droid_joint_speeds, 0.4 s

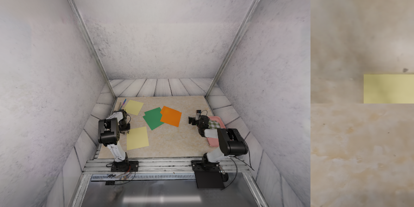R joints -1 88 26 35 -3 0, 391 -309 73, 88 2 -48, 1 -100 -2, 93. L joints 8 103 64 -59 0 -2, 265 343 21, -16 -3 -99, 18 -98 0, 32. Camera -139 71 880, 67 0 -75, -1 -100 -1

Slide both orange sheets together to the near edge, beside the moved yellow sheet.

[0.35, -0.02, 0.47, -0.97, 0.41, 0.34, 0.08, -0.32, 0.07, 0.36, -0.20, 0.02, -0.17, 0.65]
